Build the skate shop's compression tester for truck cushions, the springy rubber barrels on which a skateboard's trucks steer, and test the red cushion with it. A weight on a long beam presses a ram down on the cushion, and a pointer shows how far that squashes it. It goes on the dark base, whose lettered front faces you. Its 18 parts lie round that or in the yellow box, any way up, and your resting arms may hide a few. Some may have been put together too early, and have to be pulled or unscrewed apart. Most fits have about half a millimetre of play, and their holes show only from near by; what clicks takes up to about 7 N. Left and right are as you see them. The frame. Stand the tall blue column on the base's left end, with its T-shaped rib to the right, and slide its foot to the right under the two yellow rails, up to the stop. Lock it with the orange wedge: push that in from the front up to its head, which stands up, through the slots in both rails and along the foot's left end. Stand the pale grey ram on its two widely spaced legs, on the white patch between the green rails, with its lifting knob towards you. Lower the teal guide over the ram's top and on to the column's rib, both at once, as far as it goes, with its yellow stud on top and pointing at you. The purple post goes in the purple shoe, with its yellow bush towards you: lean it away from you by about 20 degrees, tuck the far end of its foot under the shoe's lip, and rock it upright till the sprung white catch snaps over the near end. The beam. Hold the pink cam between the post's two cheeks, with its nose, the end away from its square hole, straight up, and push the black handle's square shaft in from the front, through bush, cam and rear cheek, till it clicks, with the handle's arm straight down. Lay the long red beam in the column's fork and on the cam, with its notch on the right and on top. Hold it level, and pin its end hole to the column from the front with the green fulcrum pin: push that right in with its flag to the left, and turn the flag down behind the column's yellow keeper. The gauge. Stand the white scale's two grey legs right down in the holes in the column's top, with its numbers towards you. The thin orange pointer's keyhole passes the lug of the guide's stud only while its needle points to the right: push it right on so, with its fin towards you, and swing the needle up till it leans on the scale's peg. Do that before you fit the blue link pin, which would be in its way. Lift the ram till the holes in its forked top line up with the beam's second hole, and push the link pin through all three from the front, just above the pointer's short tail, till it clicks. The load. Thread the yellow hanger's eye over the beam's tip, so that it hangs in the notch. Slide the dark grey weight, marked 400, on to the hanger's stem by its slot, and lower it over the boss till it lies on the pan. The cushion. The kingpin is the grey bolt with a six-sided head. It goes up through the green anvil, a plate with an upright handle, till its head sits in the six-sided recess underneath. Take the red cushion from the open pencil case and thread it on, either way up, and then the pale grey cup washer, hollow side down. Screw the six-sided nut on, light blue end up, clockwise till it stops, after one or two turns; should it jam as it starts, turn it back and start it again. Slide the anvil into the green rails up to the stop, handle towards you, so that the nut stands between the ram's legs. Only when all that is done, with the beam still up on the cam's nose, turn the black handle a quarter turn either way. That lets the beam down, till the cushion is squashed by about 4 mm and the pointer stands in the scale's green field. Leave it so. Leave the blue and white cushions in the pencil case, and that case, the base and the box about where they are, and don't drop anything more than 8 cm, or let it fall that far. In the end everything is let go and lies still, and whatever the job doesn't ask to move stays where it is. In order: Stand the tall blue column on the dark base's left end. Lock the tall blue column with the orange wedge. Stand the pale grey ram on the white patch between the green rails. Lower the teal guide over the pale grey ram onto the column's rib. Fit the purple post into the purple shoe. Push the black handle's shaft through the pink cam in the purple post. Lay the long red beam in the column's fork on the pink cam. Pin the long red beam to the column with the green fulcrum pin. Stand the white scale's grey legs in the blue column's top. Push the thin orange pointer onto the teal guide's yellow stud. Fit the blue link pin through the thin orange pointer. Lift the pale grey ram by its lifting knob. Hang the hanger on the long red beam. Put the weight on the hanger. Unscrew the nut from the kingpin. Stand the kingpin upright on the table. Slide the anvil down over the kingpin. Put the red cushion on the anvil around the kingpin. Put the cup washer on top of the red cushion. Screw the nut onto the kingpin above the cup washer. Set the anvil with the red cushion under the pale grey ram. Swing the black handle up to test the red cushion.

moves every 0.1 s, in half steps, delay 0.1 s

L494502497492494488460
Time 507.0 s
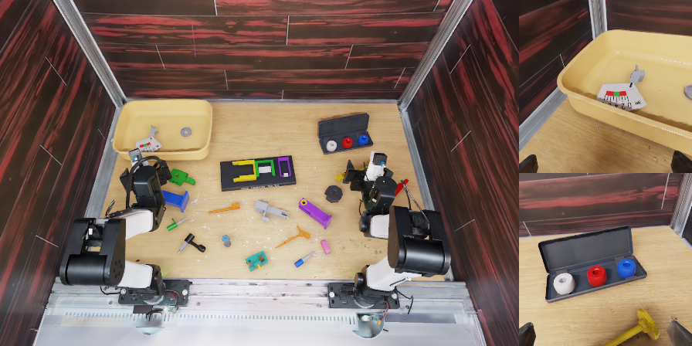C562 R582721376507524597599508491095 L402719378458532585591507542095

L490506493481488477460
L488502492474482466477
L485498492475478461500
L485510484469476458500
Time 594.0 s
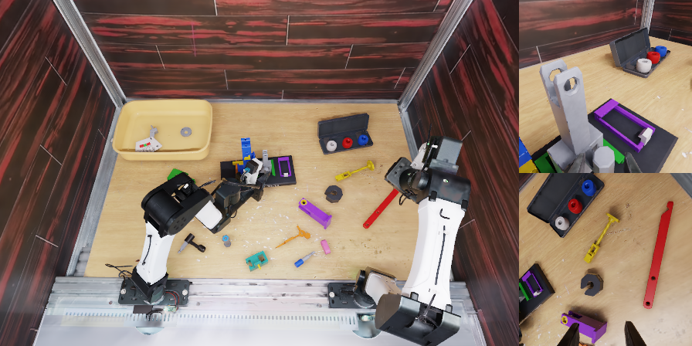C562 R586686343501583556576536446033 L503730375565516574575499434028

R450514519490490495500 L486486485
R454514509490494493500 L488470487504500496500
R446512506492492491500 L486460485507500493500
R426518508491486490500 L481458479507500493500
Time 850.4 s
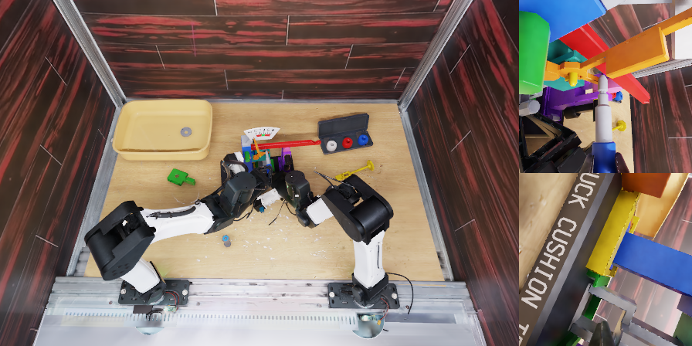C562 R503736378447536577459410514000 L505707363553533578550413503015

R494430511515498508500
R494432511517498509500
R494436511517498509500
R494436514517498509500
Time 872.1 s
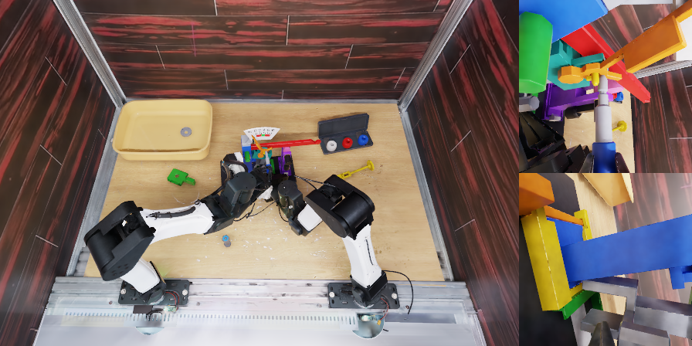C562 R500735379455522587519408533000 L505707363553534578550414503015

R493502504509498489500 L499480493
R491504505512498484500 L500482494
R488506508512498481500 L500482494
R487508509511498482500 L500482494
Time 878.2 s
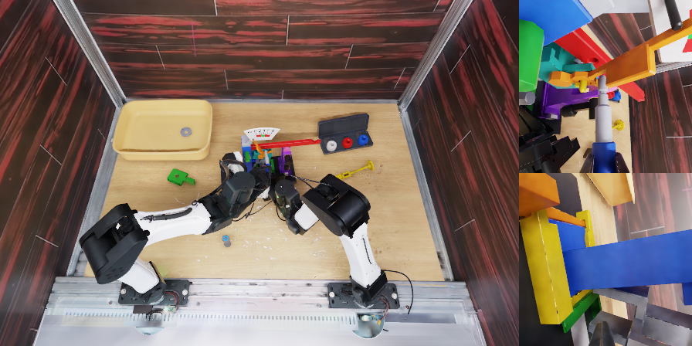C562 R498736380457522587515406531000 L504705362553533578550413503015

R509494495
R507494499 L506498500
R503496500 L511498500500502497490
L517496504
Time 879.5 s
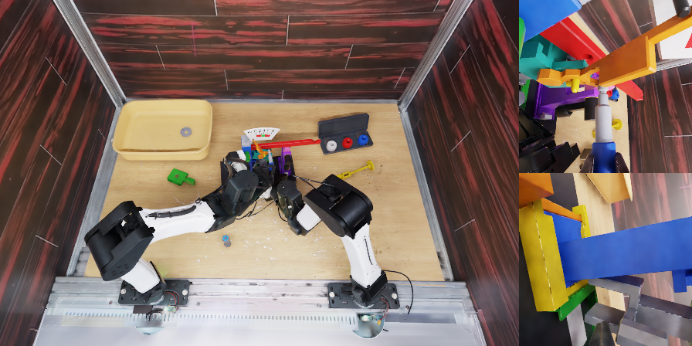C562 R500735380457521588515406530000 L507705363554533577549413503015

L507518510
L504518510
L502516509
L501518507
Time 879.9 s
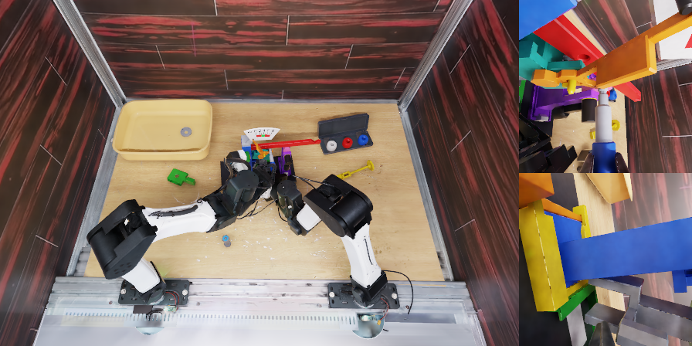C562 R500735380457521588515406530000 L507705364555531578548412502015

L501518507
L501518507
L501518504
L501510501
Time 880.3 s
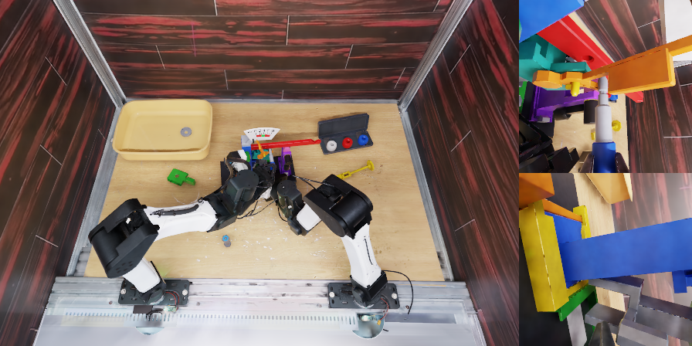C562 R500735380457521588515406530000 L507706364555532577548412502015

hold
hold
hold
hold
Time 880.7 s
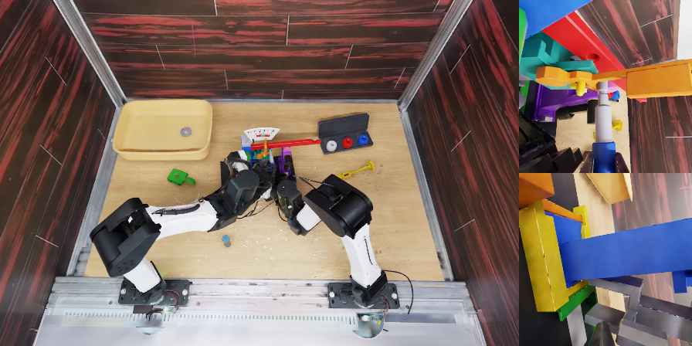C562 R500735380457521588515406530000 L508707364555533577548412503015

L499502501
L497502503
L496502501
L494504503
L493506501
L493506501
L492504500
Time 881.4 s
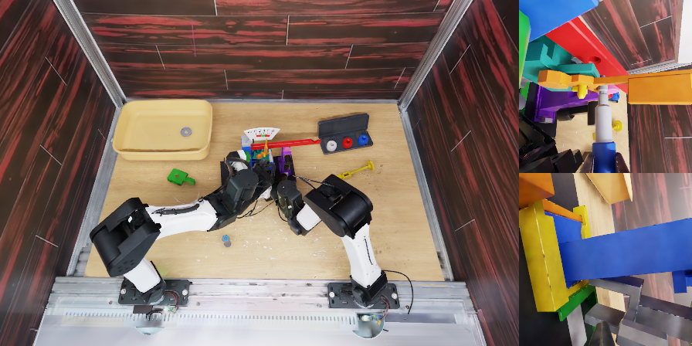C562 R500735380457521588515406530000 L507707365555532577548412503015

L492500500
L492500500
L490496498
L490494498
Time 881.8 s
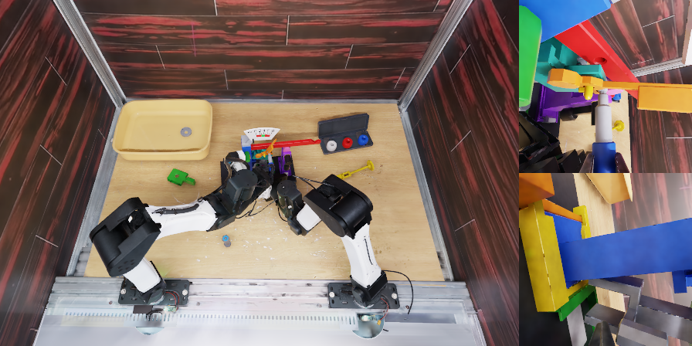C562 R500735380457521588515406530000 L507708365555533577548412504015

L490492498
L490490498
R500500500 L490488498
L492486500
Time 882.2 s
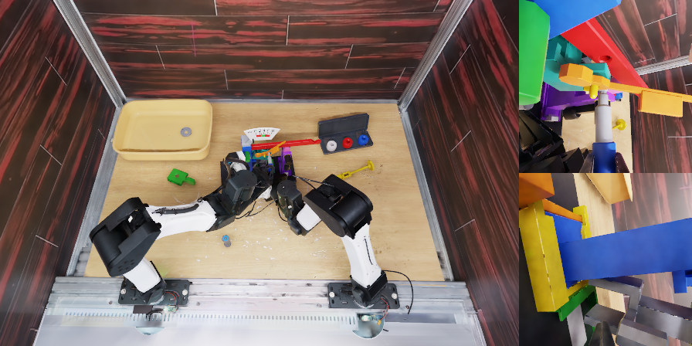C562 R500735380457521588515406530000 L506709365555534576548413504015

R503500500 L492486500
R503498500 L492486500
R503498500499500501500 L493488501
L496494501
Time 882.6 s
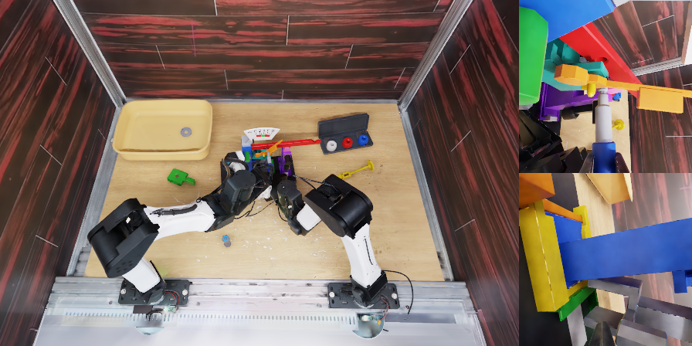C562 R500735380457521588515406530000 L506708365555533577548412503015

L496502501
L497504503
R501496499 L499504501
R501496499 L499504501
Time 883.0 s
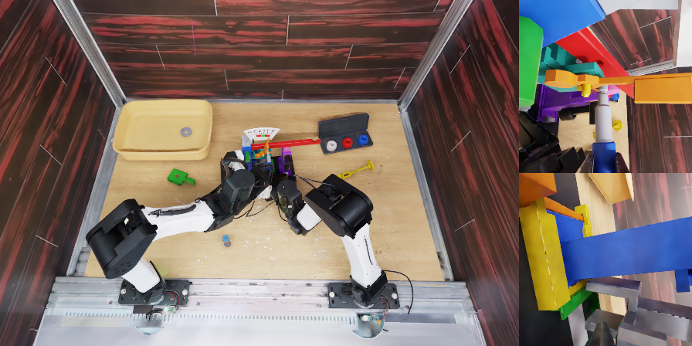C562 R500735380457522588515406531000 L506707365555532577547412503015

R501496499 L499504501
R501496499 L499504501
R500494500
R500492500
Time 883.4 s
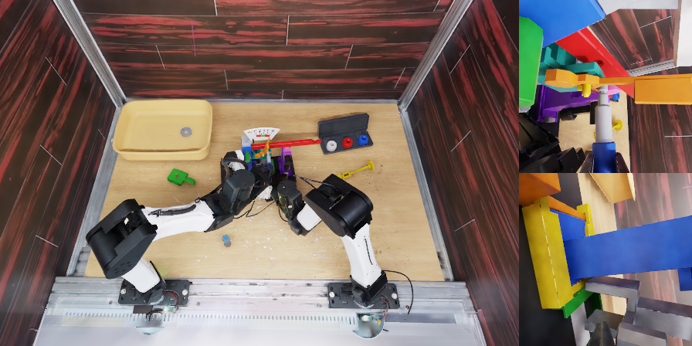C562 R500736380457522587515406531000 L505707365555532577548412503015

R499492501
R499494501
R499494501
R499496501
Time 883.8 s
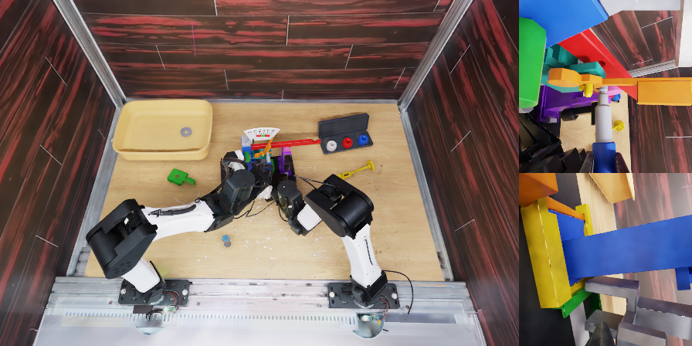C562 R500735380457522587515406531000 L505707365555533577548412503015

R499496501
R499496501
R499496501
R499496501
R499496501
R499496501
R499496501
R499496501
R499496501
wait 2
R499496501
R499496501 L499500501
L497498500
R501496501 L494498500
R501496501 L494498500500498500490
R503494500 L492498500
R504494502 L492496500
R506494500 L490496498
R507494502 L490496498
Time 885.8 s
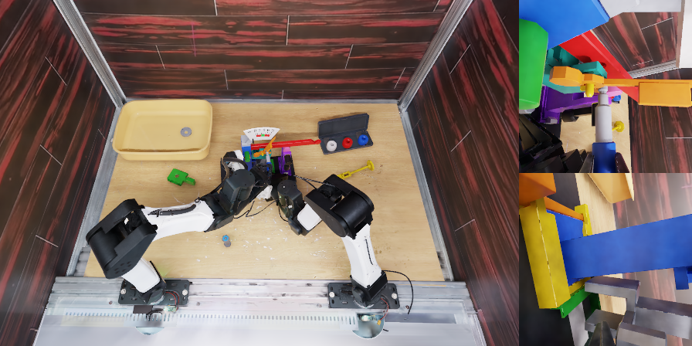C562 R500735380457522588516406531000 L505707365554533577548412503015

R506496500 L489496497
R506496500503498500500 L489494497
R506496497 L490492495
R506496497 L492492494
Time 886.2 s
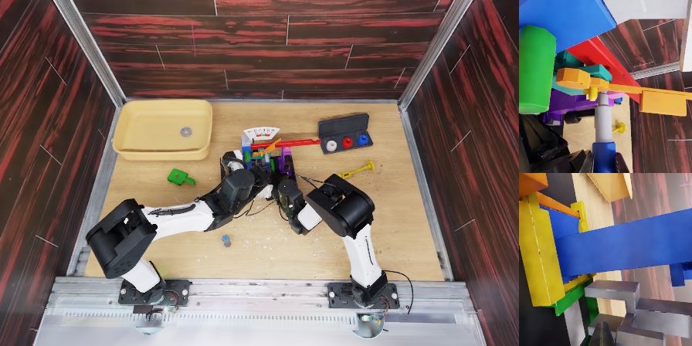C562 R501735380457521588516406531000 L504708365553533578549413504015

R504498496 L493492493
R504498496 L495494494
R504498496 L495494494
R504498496 L496494496
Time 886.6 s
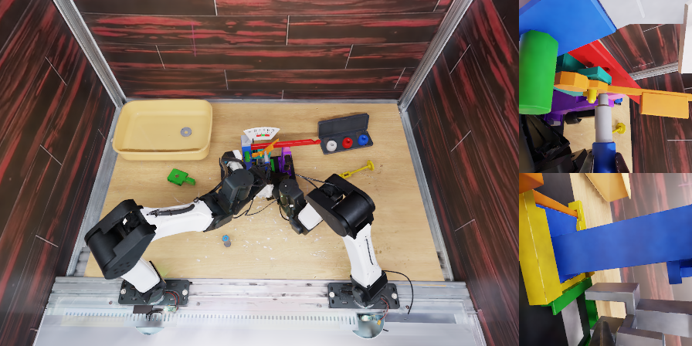C562 R501734380457521588516406530000 L504707365553533578549413504015

R502500496 L499496496
R500502497
R501504499
R501504499
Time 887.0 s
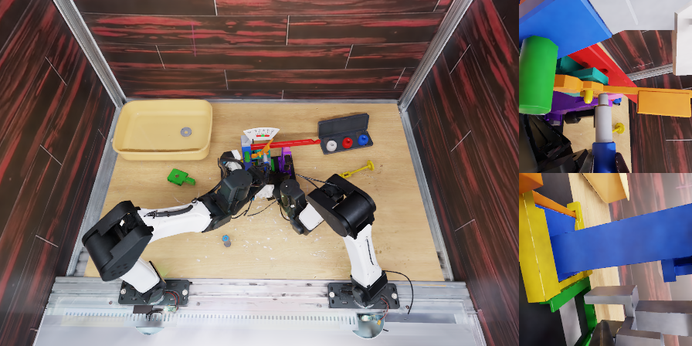C562 R501734380456520588516406530000 L503707365553533578548412504015

R501504499
hold
hold
hold
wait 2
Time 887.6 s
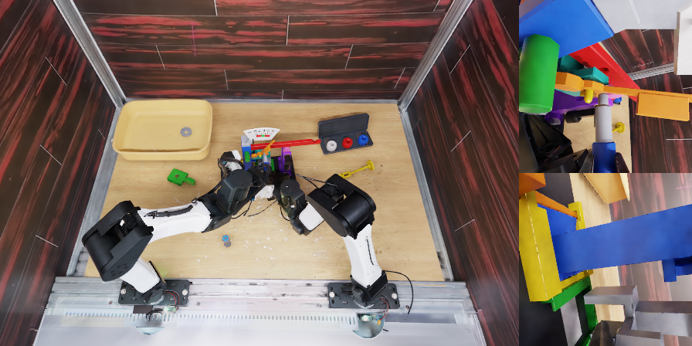C562 R501734380456520587516406530000 L503707365554533578548413504015

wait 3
L501498501
R501502499
R502502496 L501498504
R502502493 L501498504
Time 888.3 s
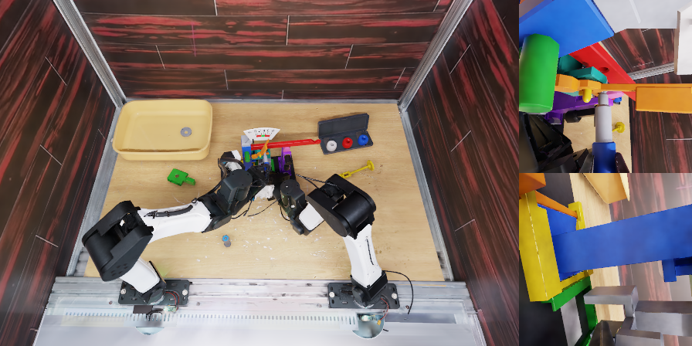C562 R501734380456520587516406530000 L503707365554533578548413504015

R502502493 L501498504
R500502492 L501498507
R499502493 L501498507
R500502492 L502498509
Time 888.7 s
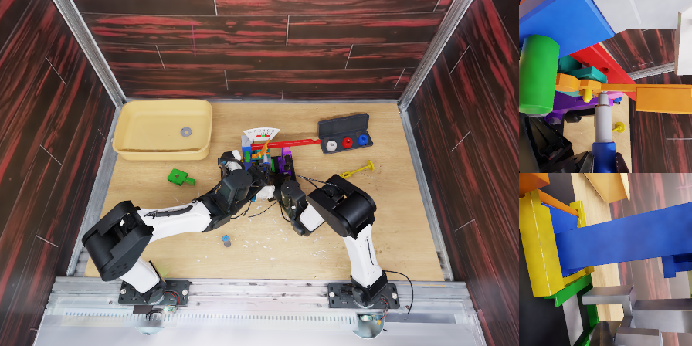C562 R502734379456520587516406530000 L503707365554533577548412504015

R499502493 L501498507
R497502494 L501498507
R497502497 L503498506
R497500497 L503498506
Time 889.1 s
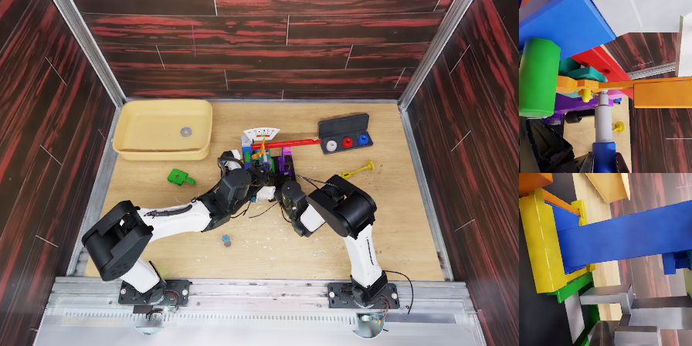C562 R502734378456520587516406530000 L503707365554533577548412504015

R497500497 L503498506
L504498504
L504498504
hold
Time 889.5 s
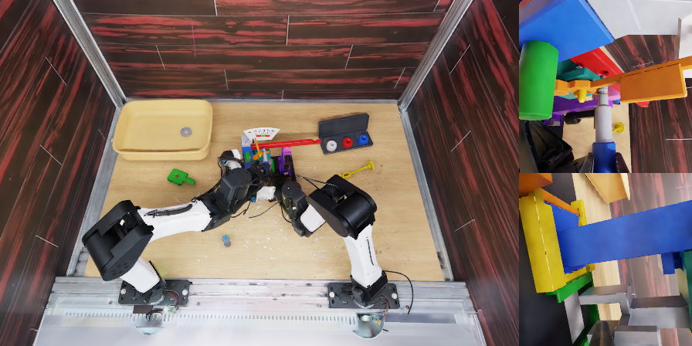C562 R502734378456520587516406530000 L503707365554533577548412504015

hold
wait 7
R500504500503498494500 L503502494
R500504500506494489500 L505502493
R500506500509490486500 L506504489
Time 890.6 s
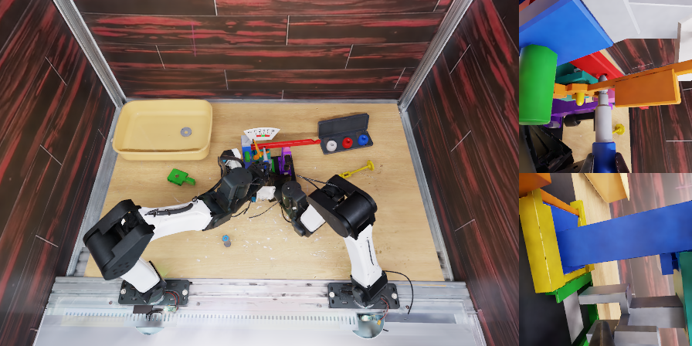C562 R502734378456520587516406530000 L503707366554533578548412504015

R499506499512486484500 L506504489
R496506498515484484500 L508504485
R497506500516484482500 L508506485
R497508500516482482500 L505506487
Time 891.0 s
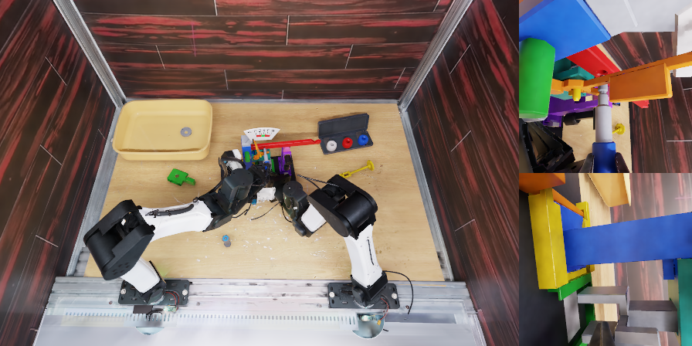C562 R502733378454519586508404525000 L504707365553533578549413503015

R496516498515482481500 L503506492
R497520497514482479500 L502506493
R497520497515482478500 L502506493
R497520497512486484500 L502506493
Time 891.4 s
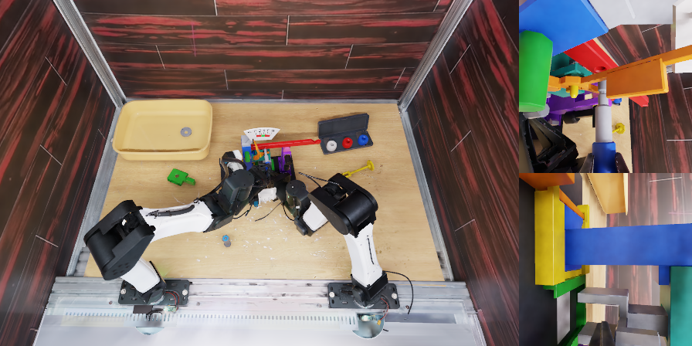C562 R502732378449517584499402519000 L504707365553533578549413503015

R497520497506490489500 L502506493
R497520497505492493500 L502506493
R500520497502494496500 L500506494
R500520497502496496500 L499508496
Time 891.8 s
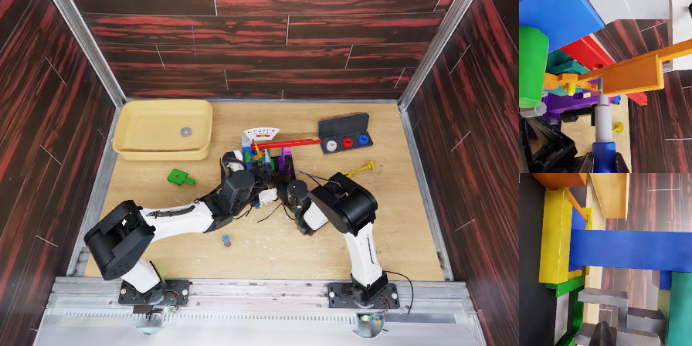C562 R502732378447516583494401515000 L504706364553532578548413503015

R501520499 L497508497
R501518499 L496506498
R499512499
R500504500
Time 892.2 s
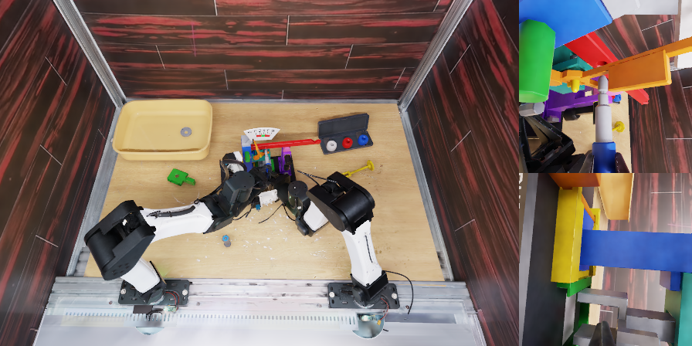C562 R502734378446516583493401514000 L504707364554533578548412504015

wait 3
R500498500
R501496501
R500492503
R501490504
R501486504
R503484506
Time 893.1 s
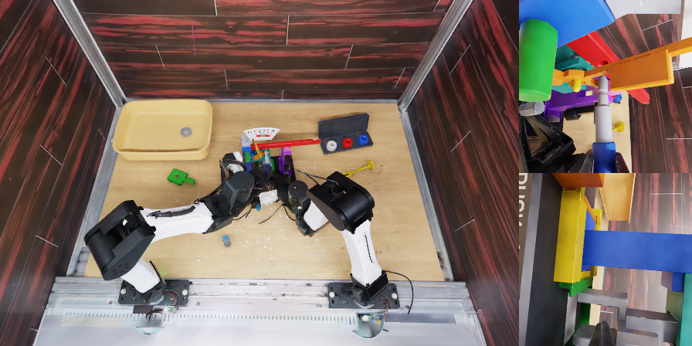C562 R502735378446516582492401514000 L504707364554533578548412504015

R501480504
R500474506
R500468506
R500466506
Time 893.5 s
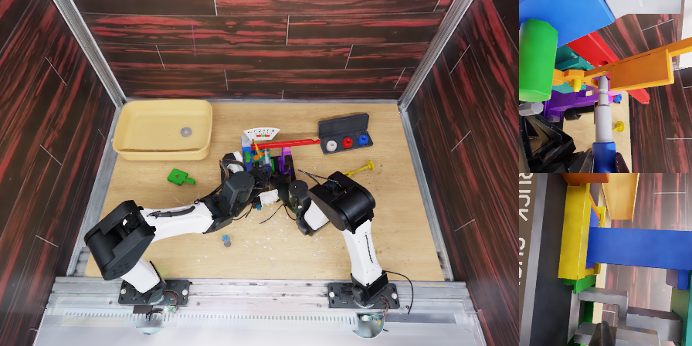C562 R502735378446518582491402516000 L504707364554533578548412504015

R500464506
R500462506
R497462506
R498460507
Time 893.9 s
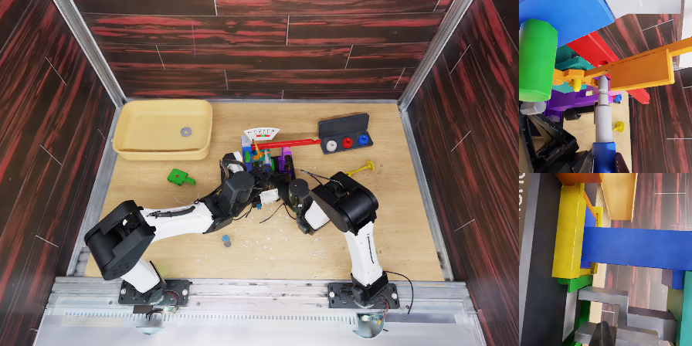C562 R502734378446519582491402516000 L504707364554533578548412504015

R498460507
R498460507
R498458507
R498458507
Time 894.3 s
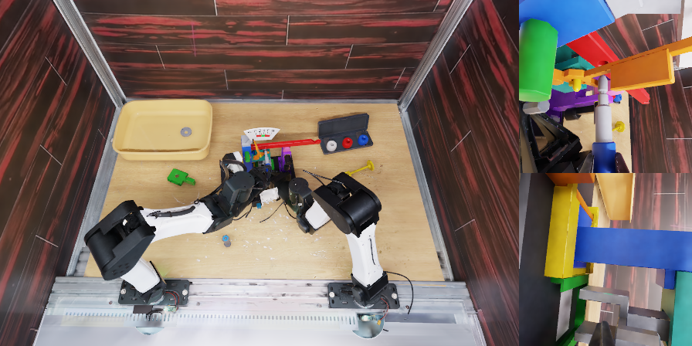C562 R502733378446519582491402517000 L504707364554533578548412504015

R498460507
R498462507
R498462507504500504500
R498462507504502504500
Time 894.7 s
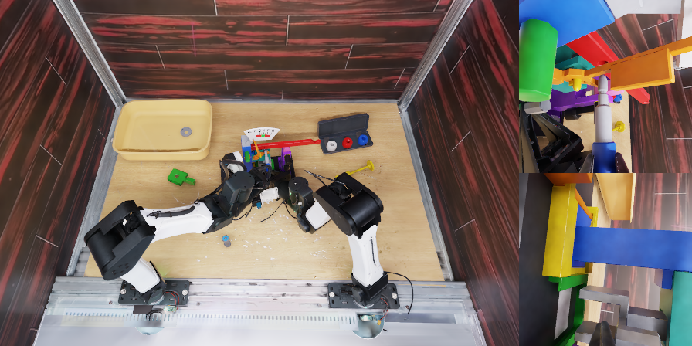C562 R502732378446520582490402518000 L504707364554533578548412504015

R498464507506500503500
R500500500500500500500
R500500500500500500500
hold
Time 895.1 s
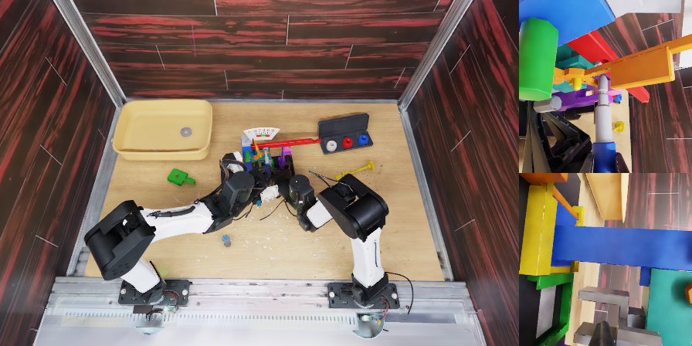C562 R502729379445518582491402516000 L504707364554533578548412504015

R500504500
hold
R500500500
R501498501
hold
R501496501
R500494503501500501500
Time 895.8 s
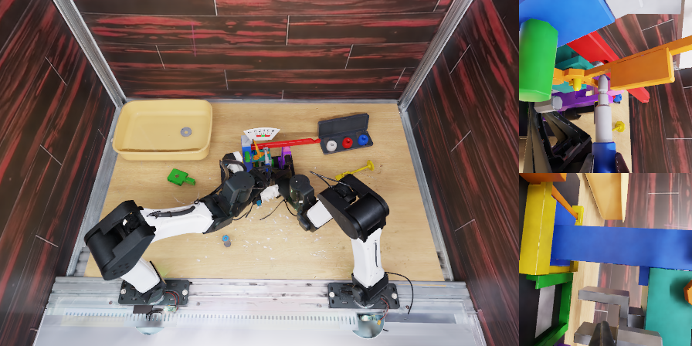C562 R502728379446518582491402516000 L504707364554533578548412504015

R500494503
R500494503
R500494503
R500494503
R500496503
hold
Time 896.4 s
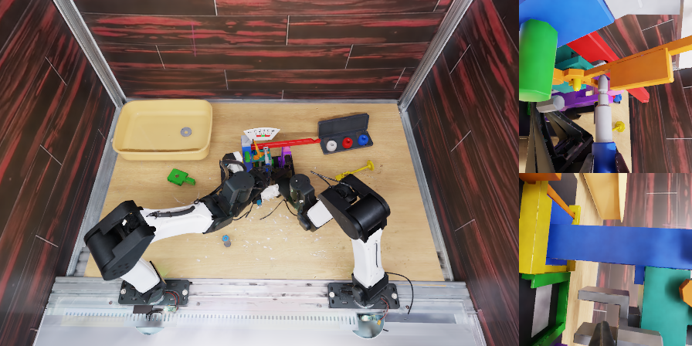C562 R503728379445518582492402516000 L504707364554533578548412504015

hold
R500496503 L501500501
R500496503 L503500503
R499494501 L504500504
R500494500501502501500 L505500506
R500494500 L505500506
R500494500 L505500506
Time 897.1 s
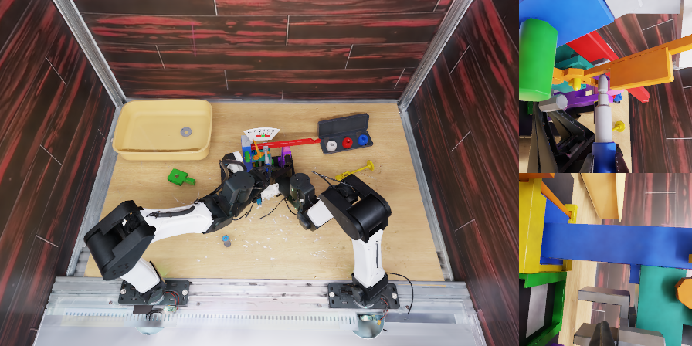C562 R503727379445518582492402516000 L504707364554533578548412504015

R500494500 L505500506
R499496499 L505500506
L504500504
L504500504
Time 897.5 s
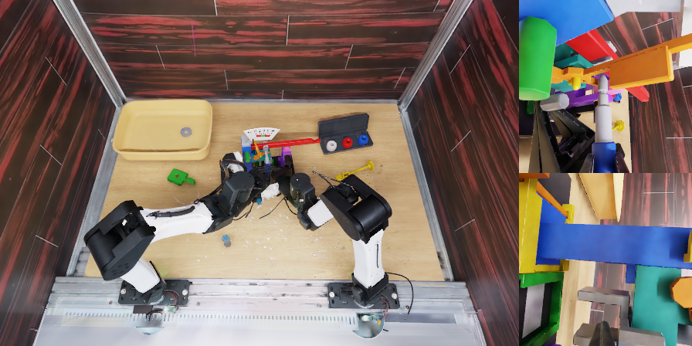C562 R503726379445517582492401515000 L504707364554533578548412504015

L504500504
L504500504
L504500504
hold
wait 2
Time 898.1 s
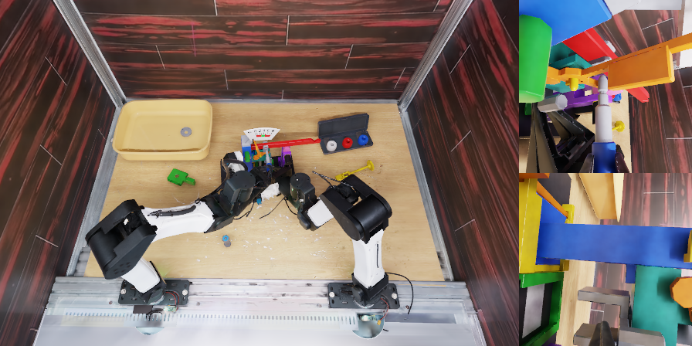C562 R503726379445517582492401515000 L505707364554533578548412504015

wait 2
L497498503500502497490
L498498504
L497498506
L497498503
